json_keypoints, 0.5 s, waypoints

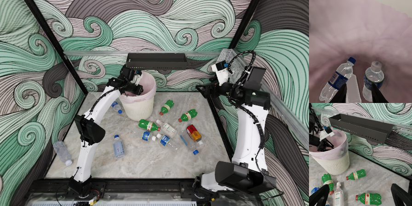R 392 -308 418, 77 53 -35, 57 -82 0, 94. L 548 40 229, 60 -35 -72, -47 -88 4, 41. Camera -59 -63 801, 65 0 -76, 0 -100 0
{"right": {"points": [299.7, -372.2, 459.8, 359.6, -261.2, 418.1, 424.7, -355.3, 417.8]}, "left": {"points": [475.5, 82.2, 314.7, 533.7, 13.3, 229.8, 562.2, 67.4, 227.5]}}

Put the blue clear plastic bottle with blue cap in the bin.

{"right": {"points": [299.9, -372.2, 459.7, 359.7, -261.1, 418.0, 424.8, -355.2, 417.6]}, "left": {"points": [446.6, 102.3, 384.3, 517.0, 28.2, 314.3, 542.8, 84.4, 308.3]}}
